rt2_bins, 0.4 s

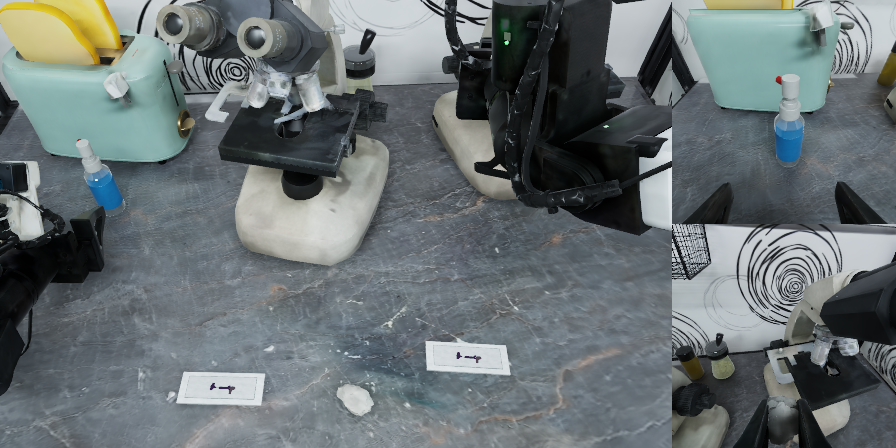R 417 -184 266, 97 -18 -18, -17 -98 6, 23. L 393 327 76, 97 -7 -23, -7 -100 1, 72. Camera -59 3 553, 66 -1 -75, -4 -100 -2

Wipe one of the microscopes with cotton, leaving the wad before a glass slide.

0 165 129 127 127 129 147 214 128 128 128 128 128 128 61
